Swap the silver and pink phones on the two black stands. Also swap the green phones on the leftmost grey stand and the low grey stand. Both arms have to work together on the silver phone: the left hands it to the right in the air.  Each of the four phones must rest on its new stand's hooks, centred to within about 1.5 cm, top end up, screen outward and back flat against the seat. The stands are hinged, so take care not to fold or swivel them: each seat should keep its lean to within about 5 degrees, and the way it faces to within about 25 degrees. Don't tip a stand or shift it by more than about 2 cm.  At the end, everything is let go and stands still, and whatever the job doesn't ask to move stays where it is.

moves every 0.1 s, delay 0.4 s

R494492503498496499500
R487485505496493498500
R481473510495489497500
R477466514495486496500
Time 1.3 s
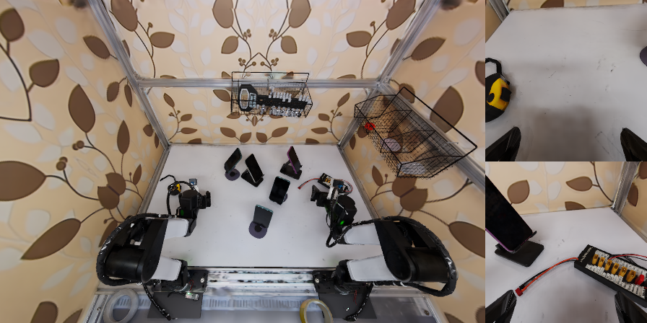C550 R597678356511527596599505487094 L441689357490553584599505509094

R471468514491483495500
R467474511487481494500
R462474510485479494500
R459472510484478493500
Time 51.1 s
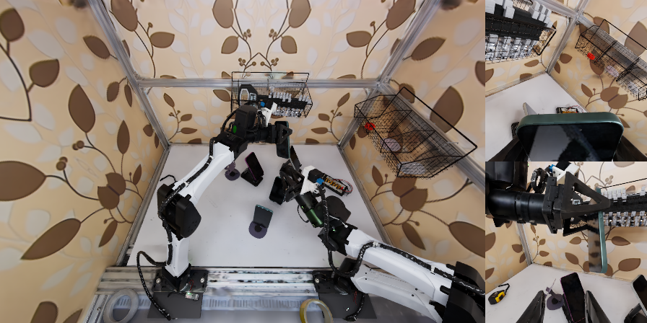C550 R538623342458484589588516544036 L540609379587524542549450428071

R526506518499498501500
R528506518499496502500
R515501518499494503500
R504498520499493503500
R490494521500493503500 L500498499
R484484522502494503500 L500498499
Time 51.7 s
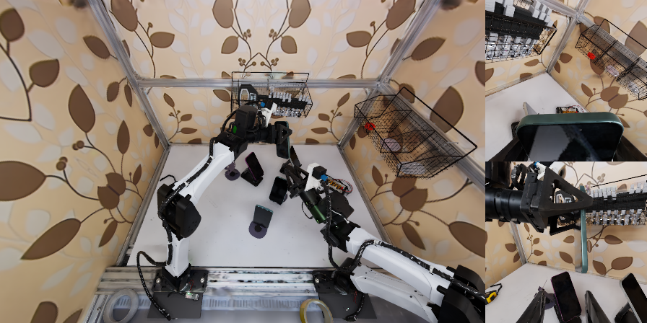C550 R546625348460486591590516542036 L540610379587524542549450428071

R488474515506496505500 L500498499
R491470514507498505500 L500498499
R493473514507499505500 L500498499
R493475516506499505500 L500497499
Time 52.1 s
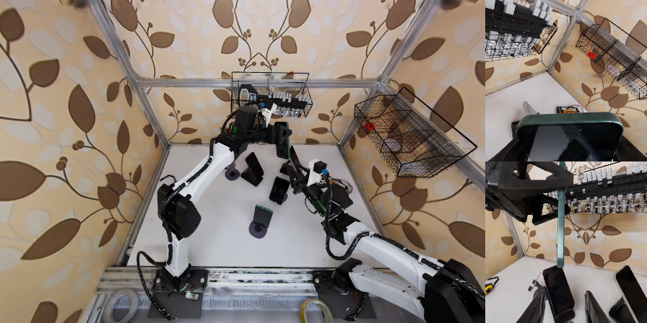C550 R546631354456493590588517544036 L540610379587525542549450429071

R496477513506499505500 L500497499
R497477510506499505500 L500497499
R497476509506499504500 L499497500
R497476511506500504500 L499497500
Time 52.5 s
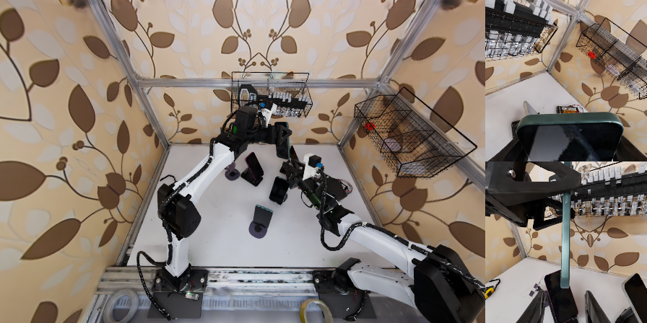C550 R543629359455491589587518546036 L540610379587525542549450429071

R497477511505500504500 L499497500
R497479511505500504500 L500497499
R498480509505500504500 L500497499
R500480507505500504500 L500497499
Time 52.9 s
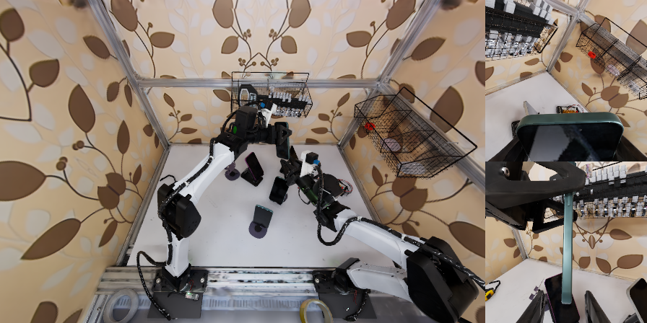C550 R542628361454491588587518547036 L540610379587525542549450429071

R501480505505500504500 L500497499
R501479504505500504500 L500497499
R501480504505500504500 L500498499
R501480504505500504500 L499498500
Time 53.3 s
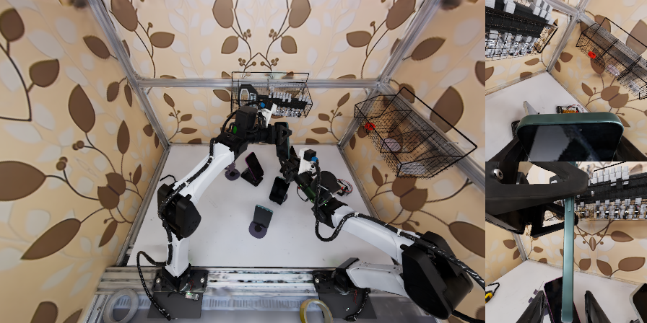C550 R541628363454491588587518547036 L540610379587525542549450429071

R501484503504500504500 L500498500
R501490502503500502500 L500498499
R501496501 L500498499
L499498500
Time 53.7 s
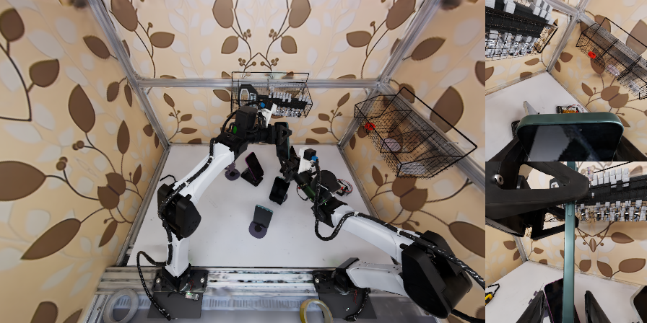C550 R541624364454487588586518547036 L540610379587525542549450429071

L500498500
L500498499
L500498499
L500498500
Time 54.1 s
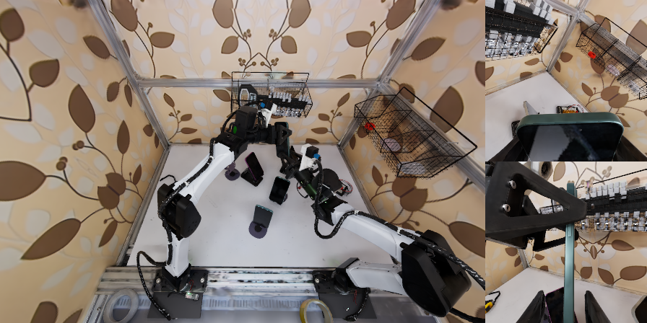C550 R541623364455485588586519548036 L540610379587525542549450429071

R502501501500501500490 L500498500
R504501502500501500490 L500498500
R504501502500501500468 L500498500
R503501501500500500473 L500498500
R500501500500500500490 L500498500
R501501500499501500493
R501501500499501500493
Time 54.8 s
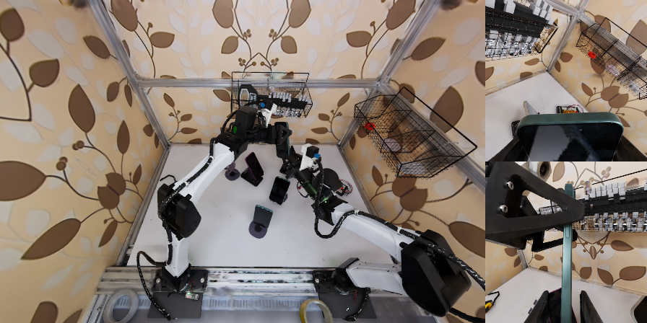C550 R542623365455485588586518547010 L540610379587525542549450429071

R501501500499501500493
L500498500501500500517
L500498499501500500517
L500499500501500500514
R501498500 L499502500
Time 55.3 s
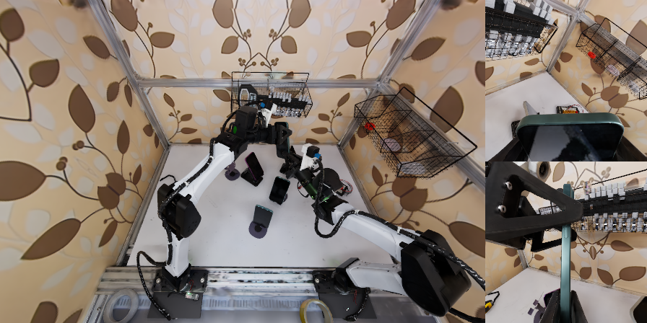C550 R541623364455485588586518548008 L540610379587525542549450429072

R502497500 L499503500
R502497500 L499503500
R501497500 L488501496
R501497500 L477498492
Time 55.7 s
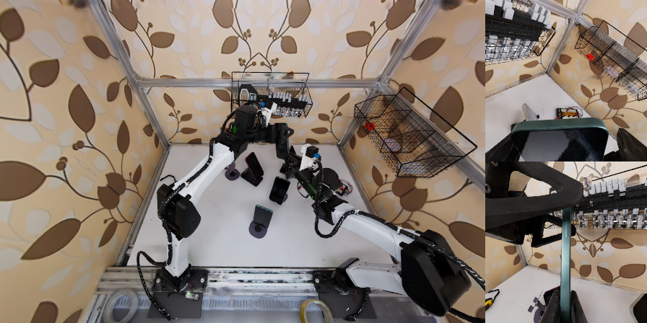C550 R541624365455487588586519547008 L540609379588523542548450428087

R501497500 L466495484
R501497500 L460494480499500502500
R496498495503498497493 L456498473497502503500
R492498490505496494493 L455505469494503505500
R487499484508494490493 L462516472491503507506
R484499479510492486493 L471523477489503507506
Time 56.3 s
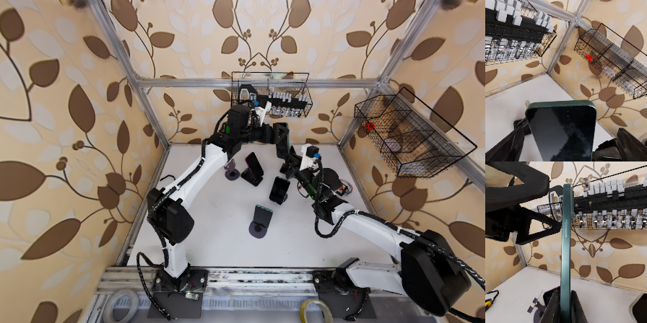C550 R542624365455486588586519547008 L531603375587521544548450428087

R483499476511491486493 L487530488489503507500
R485499477510492487493 L496536496489502507500
R490499482508494491493 L500536503490501506500
R493500487505495494493 L501534504491501506500
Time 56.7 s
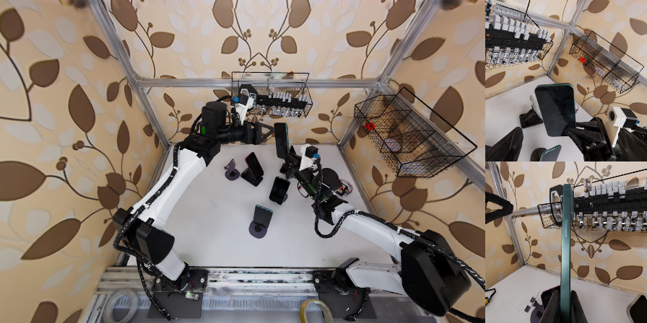C550 R540624364453487587587512548008 L517594365588519544547452426092

R495501490503496496493 L501532504491501505500
R496501491503496498493 L501530505492500505500
R496501491502497498493 L500527505493500504500
R497501491502497498493 L500521506494500503500
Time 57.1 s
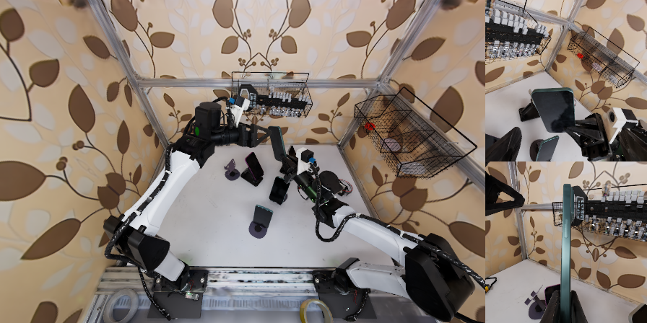C550 R538623360448485584585501552008 L516596363588522542547451427092

R497500493502497499493 L501514506496500502500
R498499495 L501508504
R498499498 L501502501
L500497499
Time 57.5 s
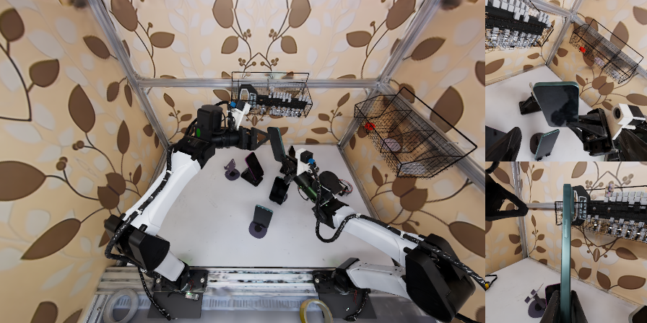C550 R537624359447486584584499554008 L516601363588527540548449429092

R500498499 L500495499
L500496499
L500496499
L500496500
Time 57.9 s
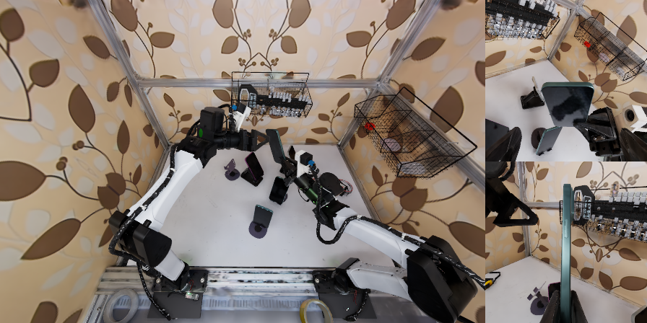C550 R537624358445486582583498556008 L516604364587529539549447431092

L500496499
L500496499
L500496500
L500496500
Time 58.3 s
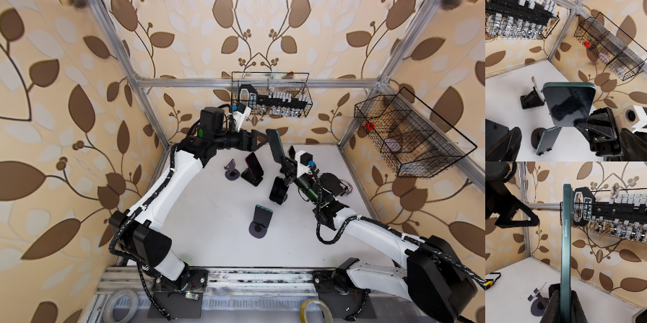C550 R537623358445485582583498556008 L516604364587529539549447431092

L510501503501501498500
L520506506500503497500
L527510510499503497500
L531515513498502498500
L525512510498501498500
L521503509
L517496509501498498500
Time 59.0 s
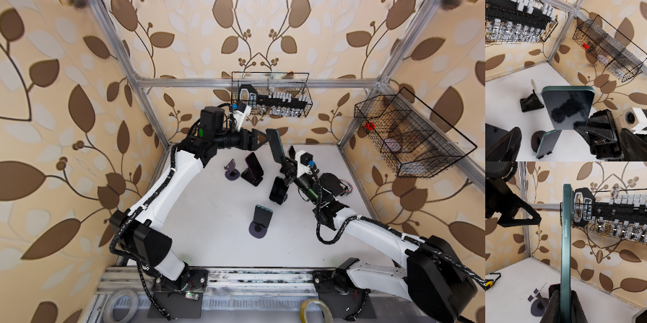C550 R537623358445485582583498556008 L519605366588527538547448429092

L518495510501498498500
L516498510
L513500509
L512500508
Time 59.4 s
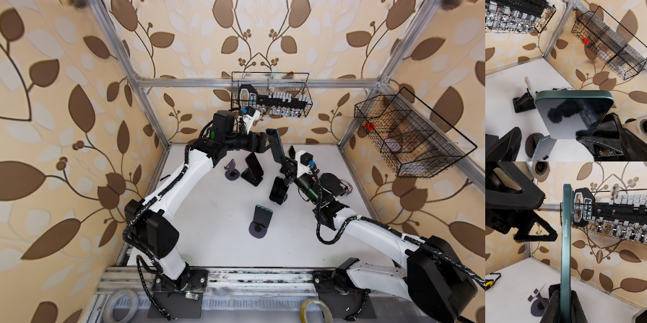C550 R537623358445485582583498556008 L526609368589528535545446429092

L512499508
L513499507
L513500508
L511499507
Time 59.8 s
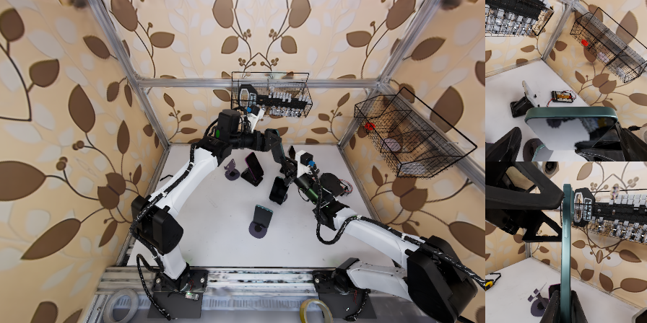C550 R537623358445485582583498556008 L528610369589528535545445429092

L508498506
L506497505
L505497504
L505497504
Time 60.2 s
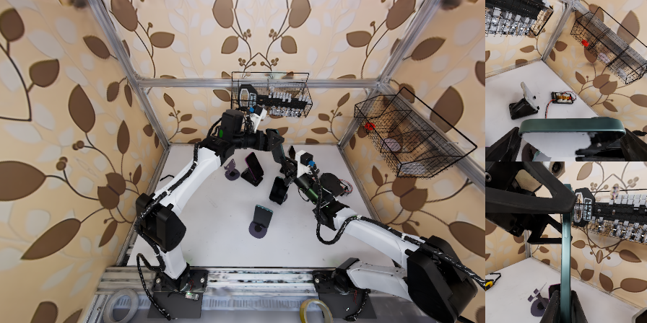C550 R537623358445485582583498556008 L531611370589528535545445429092

L505497504
L505497503
L503499502
hold
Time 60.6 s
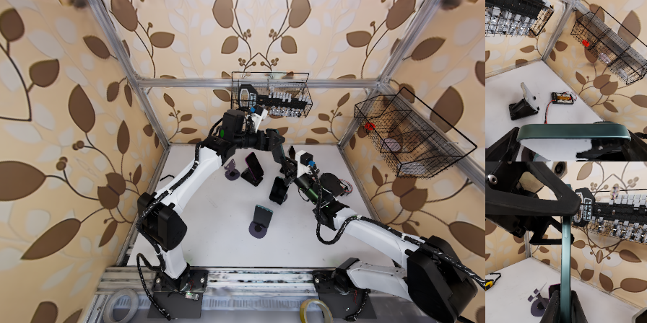C550 R537623358445485582583498556008 L531611370589528536545445430092

hold
hold
hold
hold
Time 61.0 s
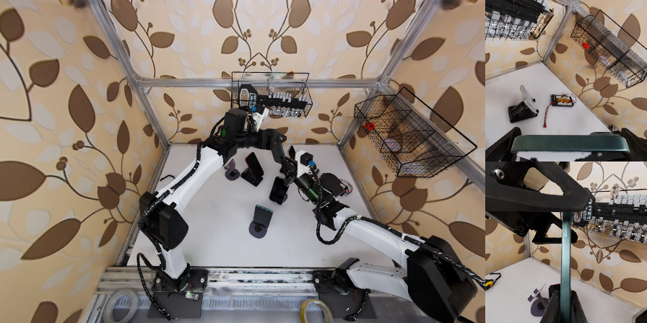C550 R537623358445485582583498556008 L533610371589527537546445430092

L500501500500500500464
L500501500500500500464
L500501500500500500479
L500501499500501500486
L500501500500501500486
